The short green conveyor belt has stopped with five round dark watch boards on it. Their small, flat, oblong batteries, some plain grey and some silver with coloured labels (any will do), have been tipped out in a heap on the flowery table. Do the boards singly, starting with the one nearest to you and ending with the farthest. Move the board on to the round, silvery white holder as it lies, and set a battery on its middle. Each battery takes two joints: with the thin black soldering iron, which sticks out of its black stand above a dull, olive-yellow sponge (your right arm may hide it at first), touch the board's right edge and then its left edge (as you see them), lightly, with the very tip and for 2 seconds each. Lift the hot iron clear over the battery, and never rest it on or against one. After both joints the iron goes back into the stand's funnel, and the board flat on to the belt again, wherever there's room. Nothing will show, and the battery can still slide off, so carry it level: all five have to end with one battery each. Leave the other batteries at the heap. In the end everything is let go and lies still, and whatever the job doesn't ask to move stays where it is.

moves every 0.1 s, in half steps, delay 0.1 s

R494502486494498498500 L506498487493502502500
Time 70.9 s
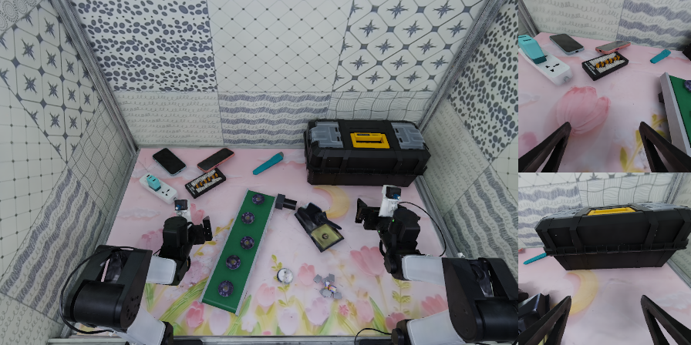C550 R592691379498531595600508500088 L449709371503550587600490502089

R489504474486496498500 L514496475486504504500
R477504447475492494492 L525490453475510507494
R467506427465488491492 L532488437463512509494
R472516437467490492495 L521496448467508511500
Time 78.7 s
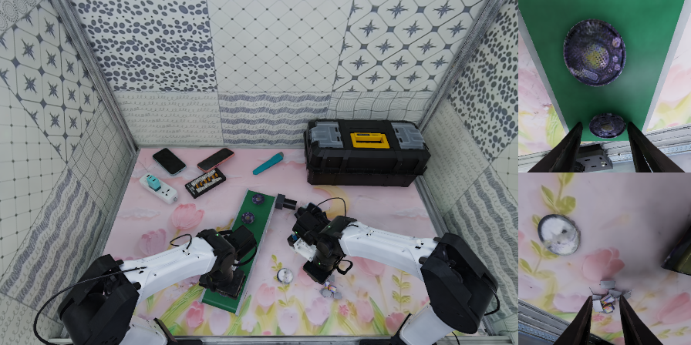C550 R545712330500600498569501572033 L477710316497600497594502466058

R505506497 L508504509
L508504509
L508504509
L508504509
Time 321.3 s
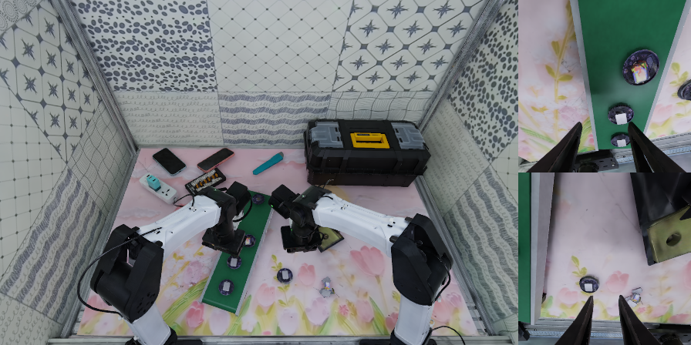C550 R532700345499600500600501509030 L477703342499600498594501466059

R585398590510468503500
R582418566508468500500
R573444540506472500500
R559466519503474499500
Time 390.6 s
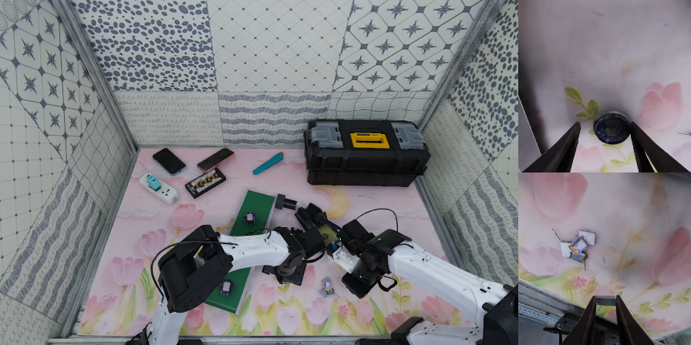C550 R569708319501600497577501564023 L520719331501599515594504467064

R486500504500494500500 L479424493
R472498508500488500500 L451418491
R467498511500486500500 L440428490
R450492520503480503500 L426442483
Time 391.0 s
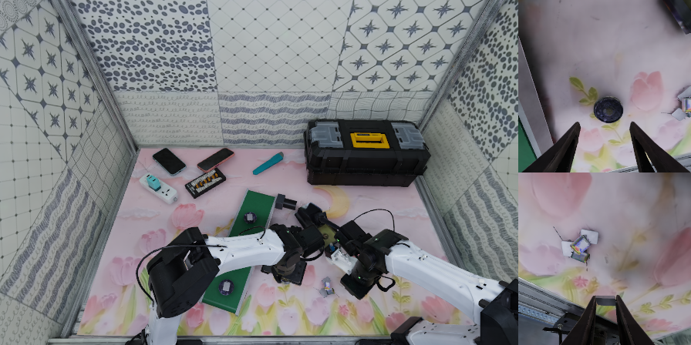C550 R568709319502600495575502566023 L518711329505599514594501465064

R437488528505476506500 L417454484
R425488533506470506500 L405456481
R438488531507474504500 L426458487
R437488528505472504500 L426464487502500501496
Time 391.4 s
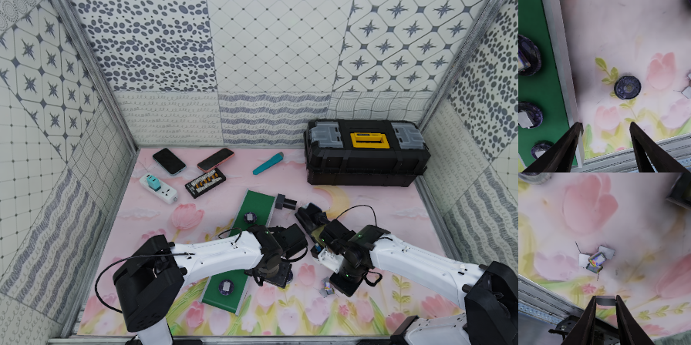C550 R559709321503600495567502574023 L507705325504599514594501466064

R433488527505470504500 L421474485
R424490528505466506500 L404480480
R438492523503472505500 L425478487
R438490524503470505500 L427484485
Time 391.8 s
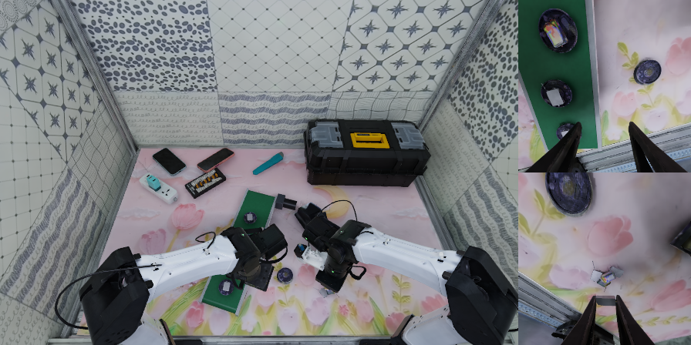C550 R550708324503600496556502583023 L495703322505599514594500466061

R431490525503468503500 L421492484
R421490525503462503500 L407498477
R438492518503470503500 L429492486
R438492518501466503500 L445492489
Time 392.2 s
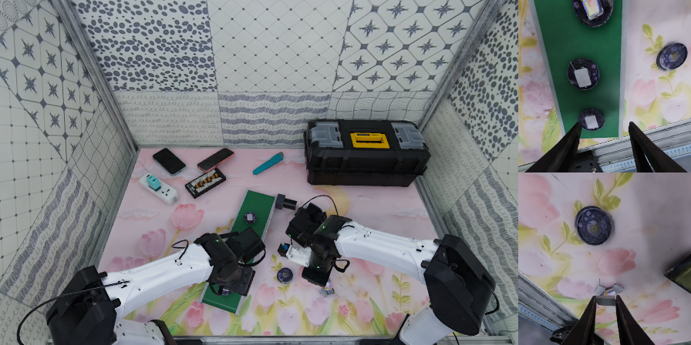C550 R540708327502600497544502590023 L483703319505599514594500466061

R433492519502464501500 L454496492
R424492522502462501500 L453500489
R445494514502470501500 L468496496
R459494510500474500500 L480492498
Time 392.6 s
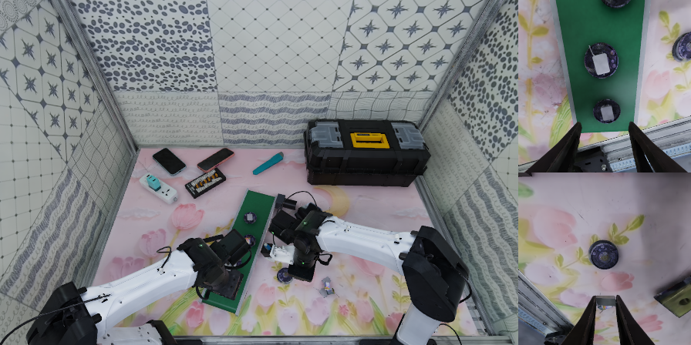C550 R529707330502600498530502595023 L476703317505599514594500466061

R466494508500476500500 L487492500
R460494508500476500500 L489492501
R462494507500478500500 L489492501
R472496504501482498500 L489492501
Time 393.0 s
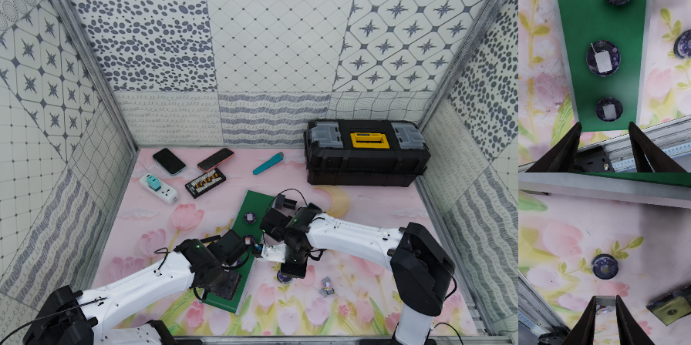C550 R524707332502600498522502598023 L476703317505599514593500465061

R482502503501486498500 L489492501
R489510501501490498500 L493494502
R494514500500492500500 L495496503
R492514500500494500500 L499498504
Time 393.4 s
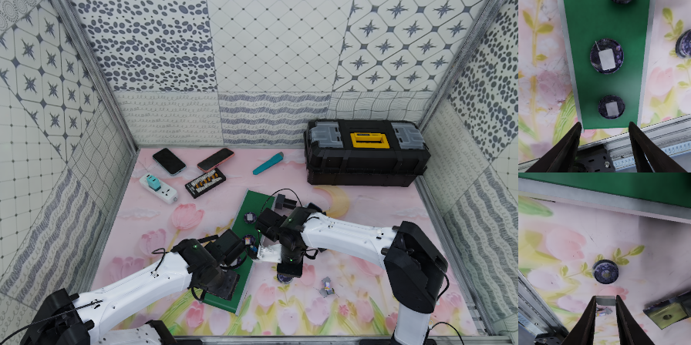C550 R522707332502600497518502598023 L475703317505599514594500465061

R492516500500494500500 L499498504
R494520500 L501498504
R494518500 L501498504
R496514501 L501498504
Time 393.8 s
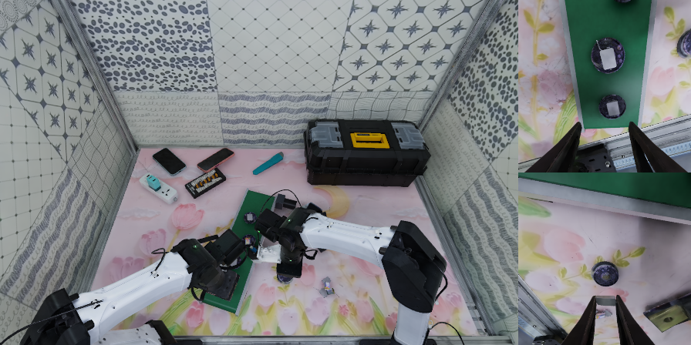C550 R522708332502600498517502598023 L474703317505599514594501465061

R494510500
R496508501
R496508501
R496508499
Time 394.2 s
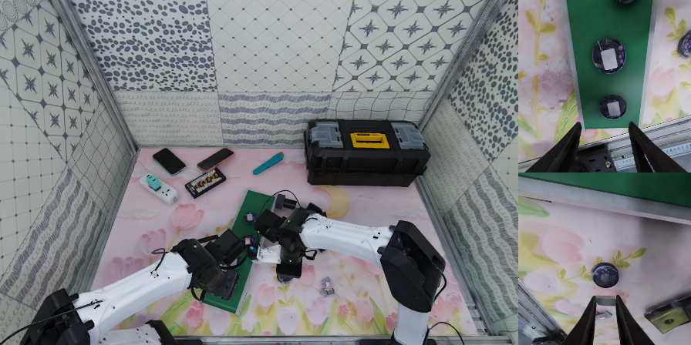C550 R522709332502600498517502599023 L474703317504599514594501466061

R496508499
R496506499
hold
hold
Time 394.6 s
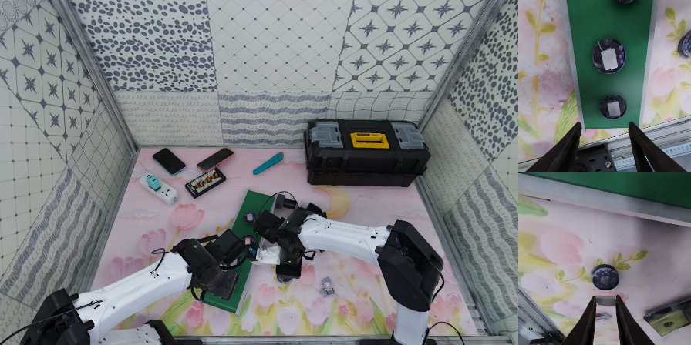C550 R522710332503600498515502599023 L474703317504599514594501466061

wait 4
R503508503
R505516506
R506520508
R506522508
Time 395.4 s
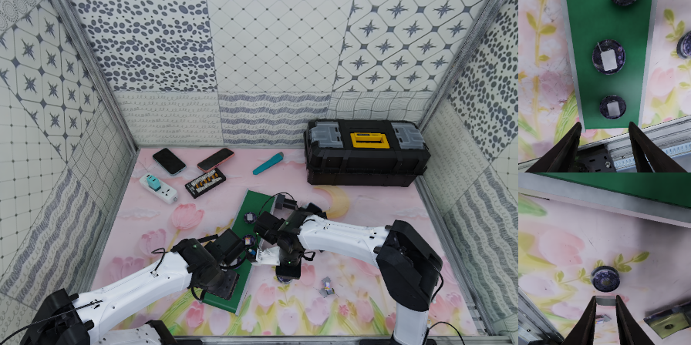C550 R521711332503600498514502599023 L474702317504599515594501465061

R503518509
R502514507
R501514504
R499514502
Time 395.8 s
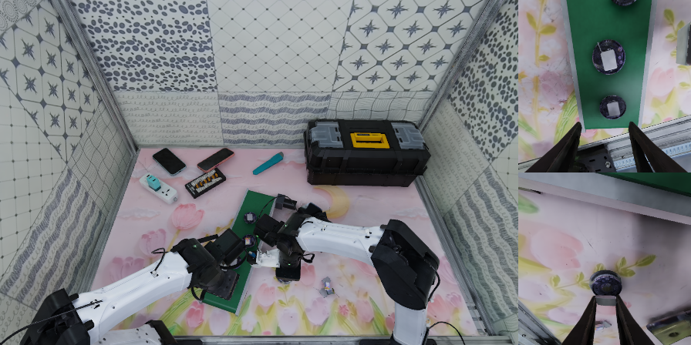C550 R522714332503600498514502599023 L474702317504599515594501465061

R499514502
R499510502
R499506504
hold
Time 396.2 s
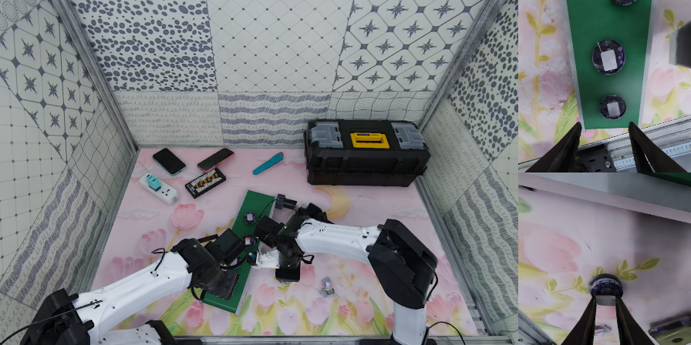C550 R521716332503600498514502599023 L474702317504599515594501465061

hold
hold
hold
R502500501500502500515
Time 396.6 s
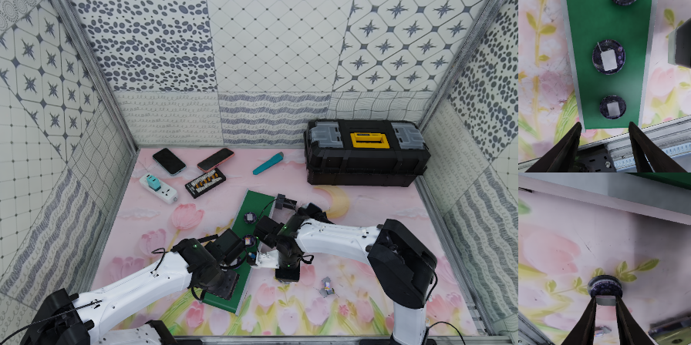C550 R521716332503600498514502599023 L474703317504599515594501465061

R502500501500502500515
R502500501500502500510
hold
hold
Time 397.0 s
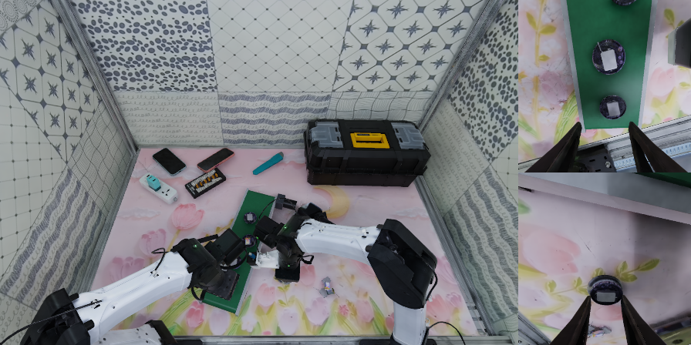C550 R521716332503600498514502599037 L474703317504599515594501465061

hold
R502484501
R502470501
R502452501
R499436504
R503428518503510505500
R512426527505518506500
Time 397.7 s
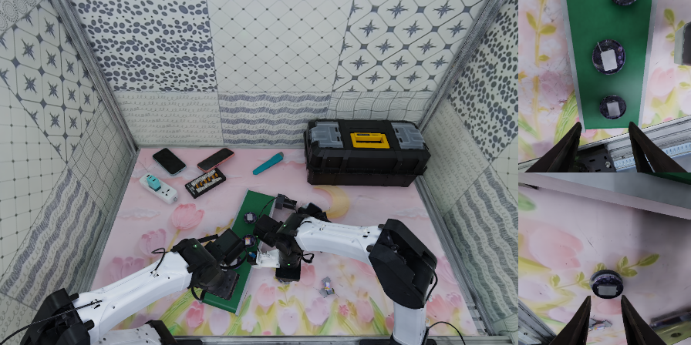C550 R522714332504600497514503599037 L474703317504599515594501465061

R531424541505532506500
R543422556506542506500
R549418564506548508500
R549416564508550509500
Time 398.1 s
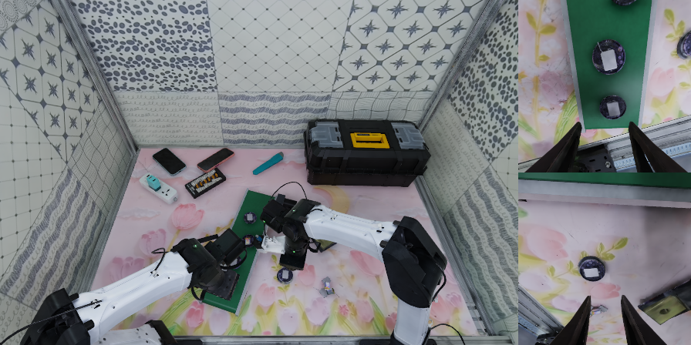C550 R527706339503600497530502595037 L474703317504599515594501465061

R548416561508550509500
R548418559508552507500
R550418560506552506500
R550418560506552506500
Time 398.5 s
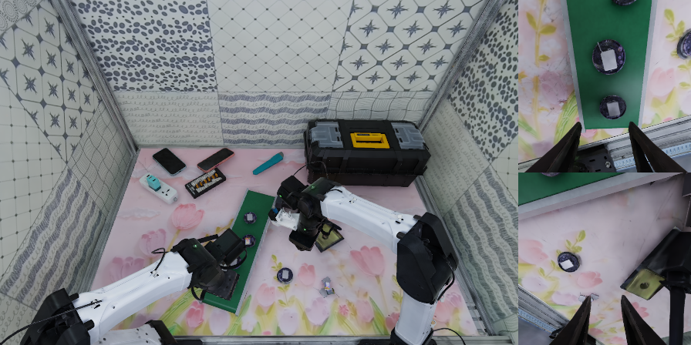C550 R535697350500600500555500584037 L474703317504599515594501465061

R552424556506552506500
R550432549506552506500
R549444538505552506500
R544452533503552505500
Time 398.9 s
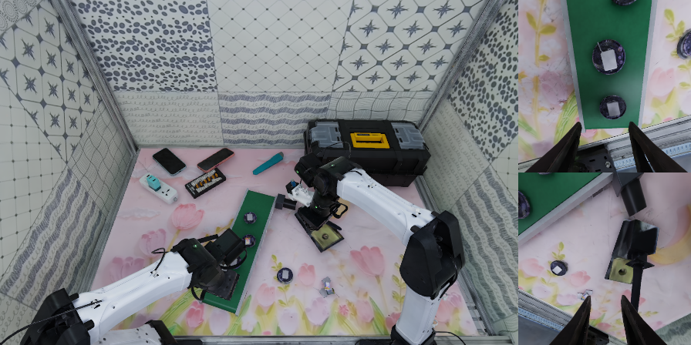C550 R543688360497600504575500566037 L474703317504599515594501465061

R529464520503538505500
R530474512503532505500
R530482503503526503500
R535480503503524503500
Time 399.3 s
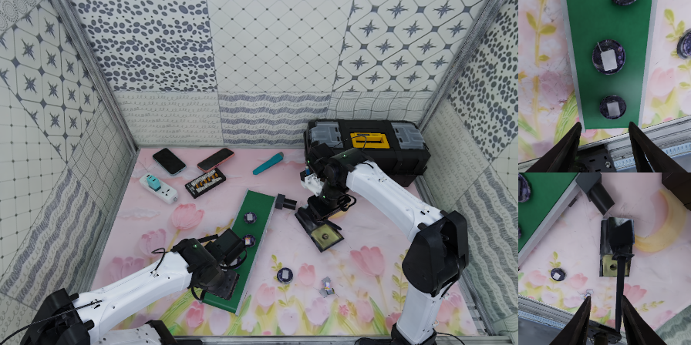C550 R548684363497600505587500549037 L474703317504599515594501465061

R535478501505522504500
R529472501507518504500
R522474496509514505500
R516478495509512505500
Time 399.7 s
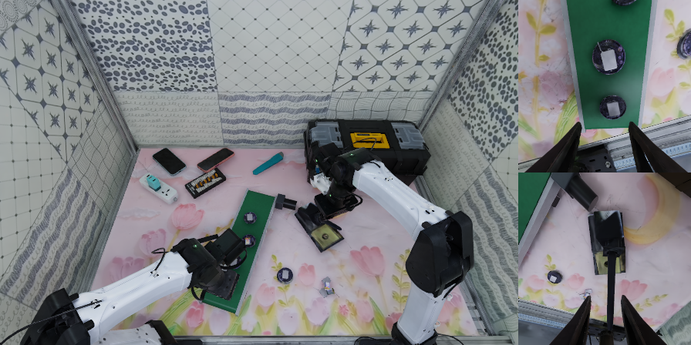C550 R553685363497600504592501539037 L474703317504599515594501465061

R515482492507512504500
R514482496509512505500
R513480500509510505500
R508478502509506505500
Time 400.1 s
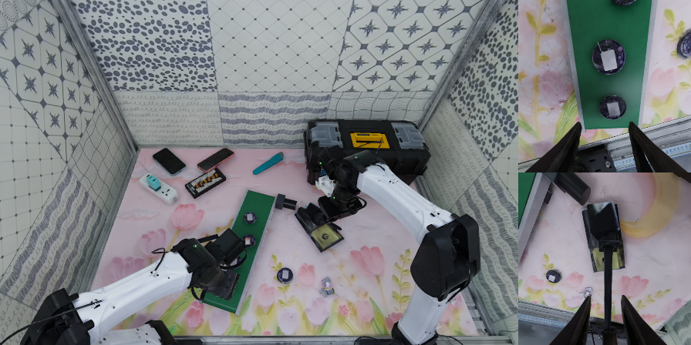C550 R556686361498600503594501534037 L474703317504599515594501465061

R503476505511504506500
R501478504509502505500
R501478504509502505500
R501476504509502505500
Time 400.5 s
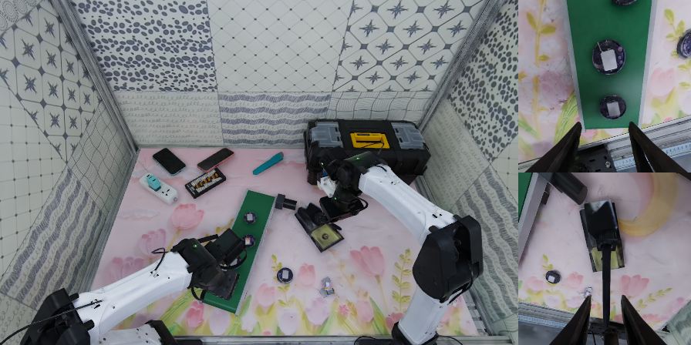C550 R556686361498600504594501533037 L474703317504599515594501465061

R501478504507502504500
R501486503
R501496503
hold
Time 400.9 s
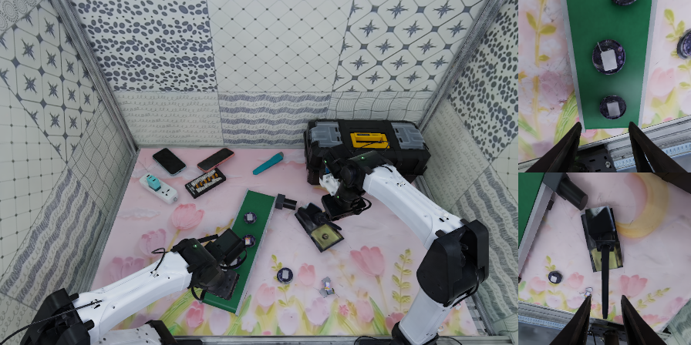C550 R557683361496600507595501532037 L474703317504599515594501465061

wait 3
R498518508
R494538513
R494556513
R496566507
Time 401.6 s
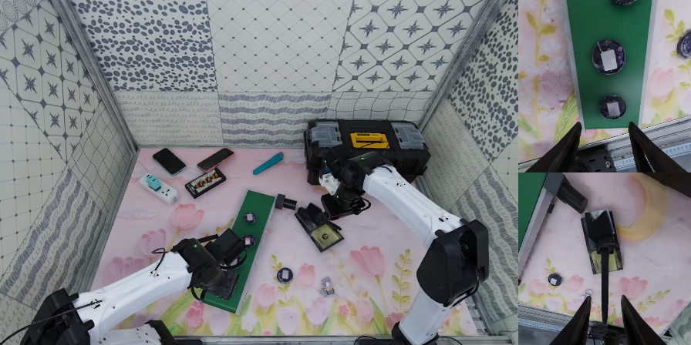C550 R557684362495600509595501532037 L474703317504599515594501465061

R498564508
R498556508
R496544507
R497540503
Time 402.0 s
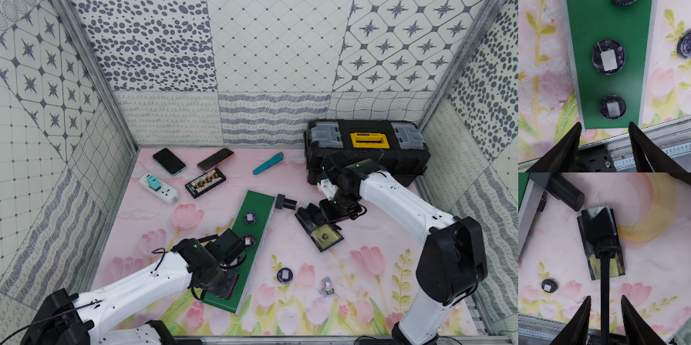C550 R557691363495599509595501532037 L474703317504599515594501465061

R497540501
R501542498
R501544498
R501542498
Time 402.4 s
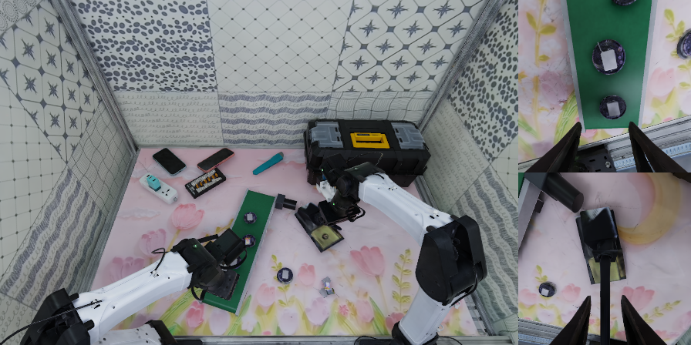C550 R556693363495599510595501532037 L474703317504599515594501465061

R499542497
R499536496
R499530496
R502526494
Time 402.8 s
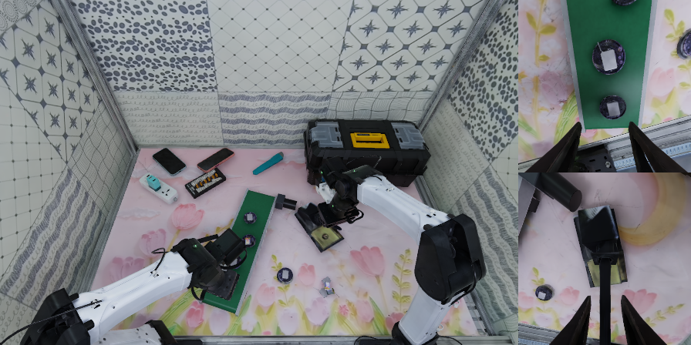C550 R556696364495599510595501531037 L474703317504599515594501465061

R502524494495500496500
R502524494495500496500
R500524492492500498500
R500520494494500498500
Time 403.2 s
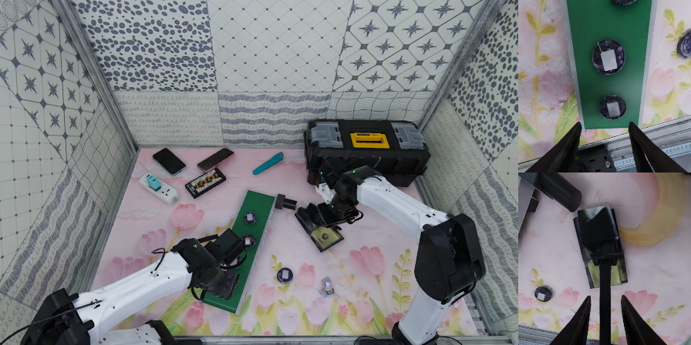C550 R556697364495599510595501531037 L474703317504599515594501465061

R499514496
R499506496
hold
hold
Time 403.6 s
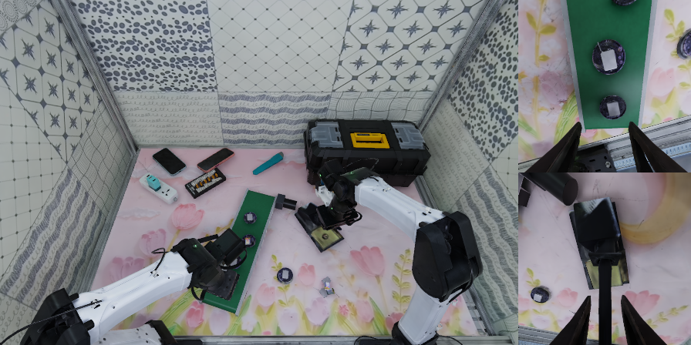C550 R556699363496600508595501531037 L474703317504599515594501465061

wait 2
R500500500500500500487
R498500499500500500487
R498498499500500500469
R498500499500500500475
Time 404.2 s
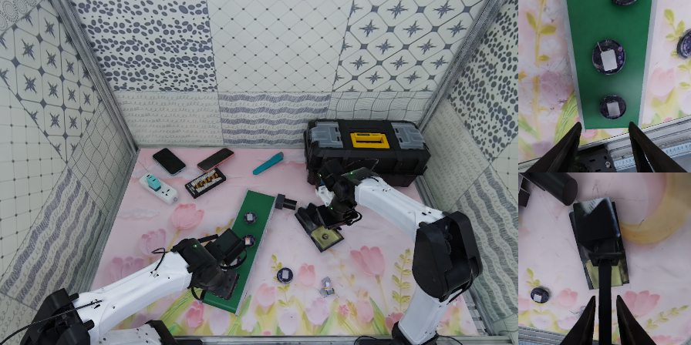C550 R556699363496600508595501531019 L474702317504599515594501465061

R500500500500500500486
R500500500500500500487
R500500500500500500487
R501494498
R503490497
R505482491
R507476485
R507468479
R511460472
R512454468
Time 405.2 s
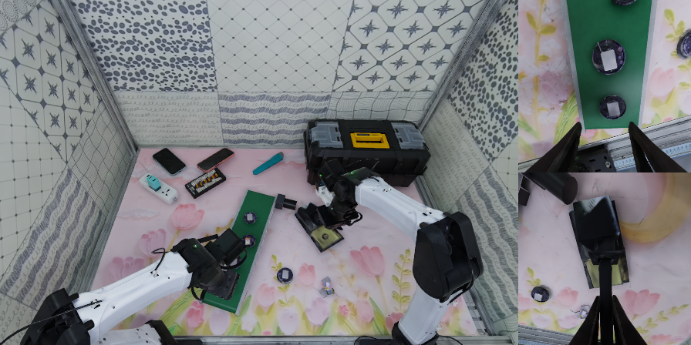C550 R557698362496600508595501531014 L474702317504599515594501465061

R512454468
R515450461
R515444452
R518434443
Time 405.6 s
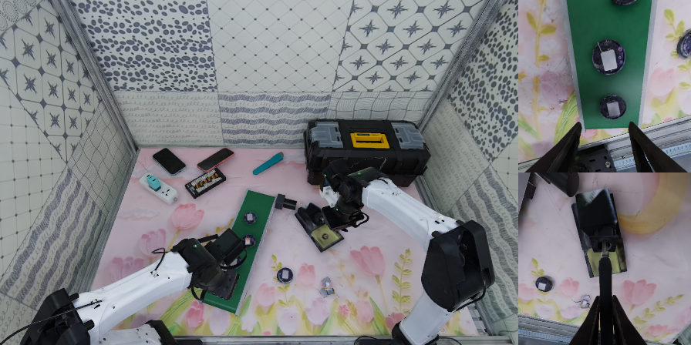C550 R559693358496600508595502530014 L474702317504599515594501465061

R520426435
R509432423
R499438416
R477464413496498499490
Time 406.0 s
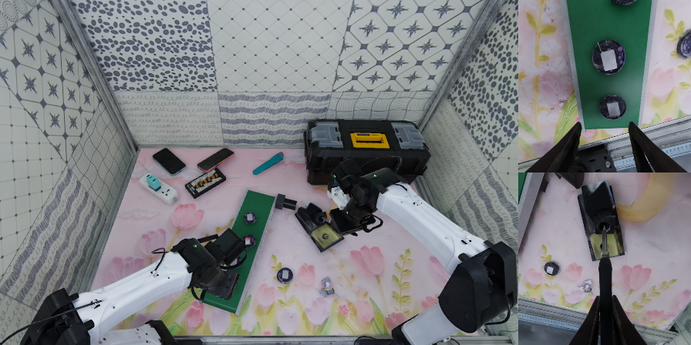C550 R560683349495599509595502531014 L474702317504599515594501465061

R464486415494498498490
R454500419494500500490
R469500444
R470498449499506502490
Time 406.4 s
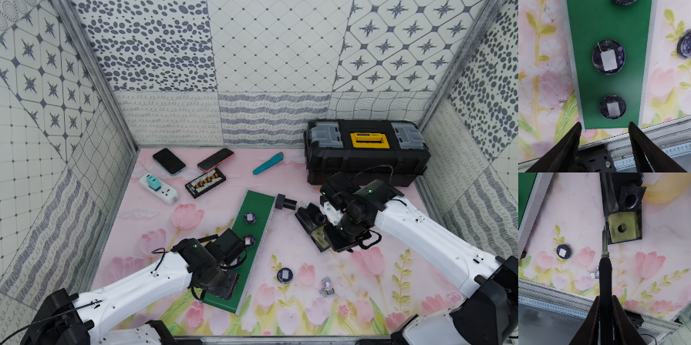C550 R553682337495600505594503535014 L474702317504599515594501465061

R464502447501506504490
R450506432
R463502453
R461502458502506507490
